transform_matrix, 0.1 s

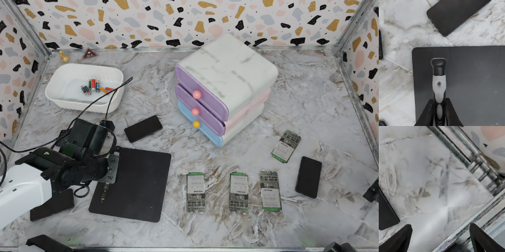R 138 -449 103, 18 -18 -97, -71 -70 0, 73. L 238 223 64, 38 -7 -92, -14 -99 2, 14. Camera 7 -5 697, 50 3 -87, 3 -100 -2
right matrix: 0.681 -0.710 0.180 0.138 -0.687 -0.704 -0.178 -0.449 0.253 -0.002 -0.968 0.103; gripper: 0.073
left matrix: 0.917 -0.137 0.375 0.238 -0.118 -0.990 -0.075 0.223 0.382 0.024 -0.924 0.064; gripper: 0.014

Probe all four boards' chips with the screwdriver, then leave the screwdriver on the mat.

right matrix: 0.682 -0.710 0.178 0.138 -0.687 -0.705 -0.177 -0.449 0.251 -0.002 -0.968 0.103; gripper: 0.074
left matrix: 0.913 -0.125 0.389 0.249 -0.109 -0.992 -0.063 0.231 0.394 0.015 -0.919 0.038; gripper: 0.000
